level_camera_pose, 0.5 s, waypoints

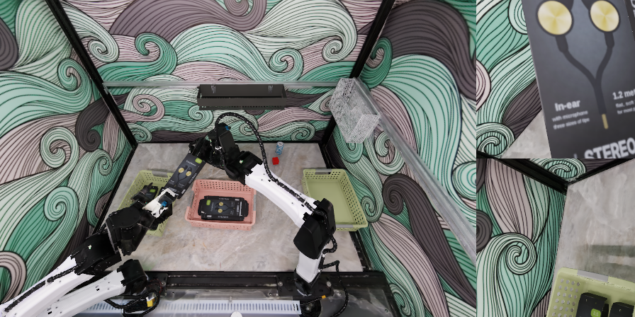R -148 540 508, -66 39 64, 61 78 15, 65. L -268 596 355, 17 23 96, 65 70 -28, 81. Camera 883, 0 76 65, 100 1 0
R463635377434539564561578515065 L433649339517523596565570472081

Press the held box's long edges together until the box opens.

R463637377434541563562577514059 L433648339517523596566570472080
